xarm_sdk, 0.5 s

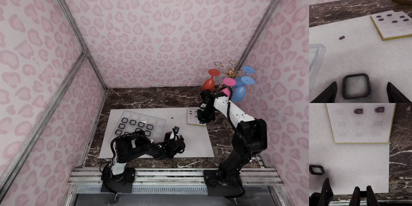R 307 -220 120, -4 8 -100, -14 -99 -8, 12. L 252 -51 36, 83 -27 -49, -32 -95 -1, 75. Camera -117 36 887, 60 6 -79, 4 -100 -5
right.set_servo_cartesian([307.2, -220.3, 120.1, -175.5, 2.9, -7.6])
right.set_gripper_position(112)
left.set_servo_cartesian([252.2, -51.1, 36.1, -178.3, -60.7, -20.0])
left.set_gripper_position(677)

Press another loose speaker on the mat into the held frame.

right.set_servo_cartesian([307.3, -220.3, 120.2, -175.5, 2.9, -7.6])
right.set_gripper_position(0)
left.set_servo_cartesian([259.0, -47.7, 32.1, -181.2, -64.0, -11.1])
left.set_gripper_position(683)
